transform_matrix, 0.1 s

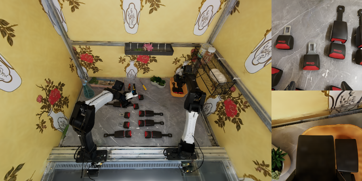R 621 -408 117, 63 3 -77, -16 -97 -16, 48. L 360 36 136, 13 -66 -74, -99 -16 -3, 63. Camera -137 26 899, 63 -3 -78, -3 -100 1
right matrix: 0.759 -0.156 0.633 0.621 -0.224 -0.974 0.028 -0.408 0.612 -0.162 -0.774 0.117; gripper: 0.048
left matrix: 0.102 -0.986 0.128 0.360 -0.733 -0.162 -0.660 0.036 0.672 -0.026 -0.740 0.136; gripper: 0.063

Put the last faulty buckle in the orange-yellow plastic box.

right matrix: 0.760 -0.155 0.632 0.621 -0.224 -0.974 0.031 -0.406 0.611 -0.165 -0.775 0.114; gripper: 0.030
left matrix: 0.099 -0.987 0.128 0.361 -0.735 -0.159 -0.660 0.035 0.671 -0.029 -0.741 0.137
